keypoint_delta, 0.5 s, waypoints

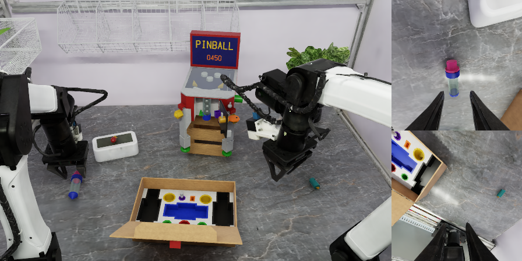R 189 512 552, -6 100 7, 80 0 60, 36. L -327 616 661, 1 99 10, 100 -2 6, 44. Camera 678, 0 58 81, 100 0 0

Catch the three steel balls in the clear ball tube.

R500500500496501497504501503 L493497499499501501490498494
